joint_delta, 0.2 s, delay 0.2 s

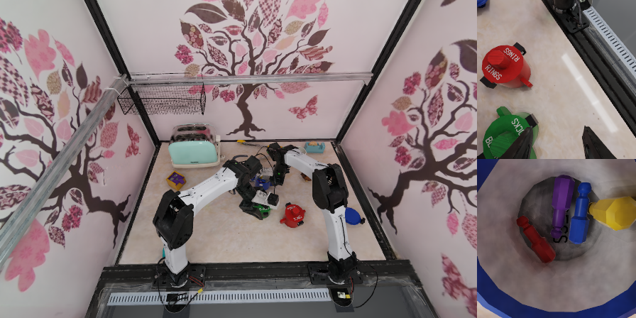R joints 24 129 105 -64 -4 -48, 403 -120 37, 1 8 -100, 94 -33 -2, 10. L joints -44 104 89 -66 39 74, 191 -25 167, -34 -53 -77, -86 52 2, 48. Camera -139 68 879, 65 0 -76, -2 -100 -1

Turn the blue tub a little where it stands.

R500491483519504505524 L500500500500500500501
